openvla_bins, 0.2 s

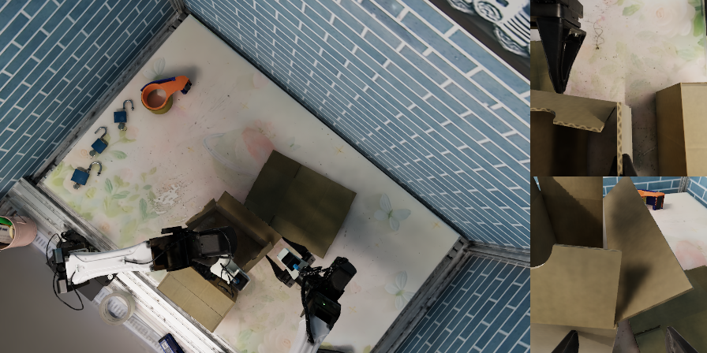R 34 198 1177, -69 -59 42, 68 -72 11, 60. L -90 223 1110, 43 41 81, -62 78 -6, 2. Camera 1355, 0 -8 -100

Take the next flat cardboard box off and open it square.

125 128 129 128 129 126 167 126 129 128 127 128 128 0
